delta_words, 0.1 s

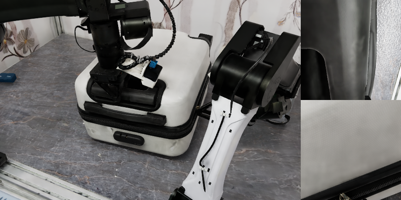R 142 516 609, -80 43 41, 56 30 78, 25. L -78 438 584, 11 99 0, -33 3 -94, 28. Camera 642, 0 62 79, 100 0 0

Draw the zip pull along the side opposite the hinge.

R right 3 away 9 tipaway 1 tipleft 1 open 1 L right 0 tipaway 0 close 11
